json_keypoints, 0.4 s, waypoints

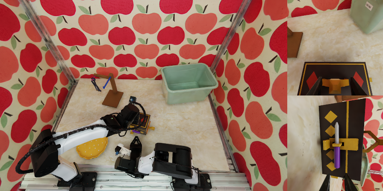R 208 -6 60, 97 0 -26, 26 -8 96, 25. L 328 6 177, 74 -22 -63, -28 -96 1, 45. Camera -87 -64 885, 61 2 -79, 1 -100 -1
{"right": {"points": [91.8, -5.5, 90.9, 202.0, -4.0, 38.5, 213.5, -7.7, 81.7]}, "left": {"points": [239.5, 32.6, 253.6, 319.3, -25.2, 177.8, 337.4, 37.3, 177.0]}}

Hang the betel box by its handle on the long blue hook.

{"right": {"points": [91.9, -5.2, 91.2, 202.0, -4.4, 38.6, 213.6, -8.1, 82.0]}, "left": {"points": [240.8, 32.6, 246.3, 319.3, -26.4, 170.1, 338.2, 36.5, 169.1]}}
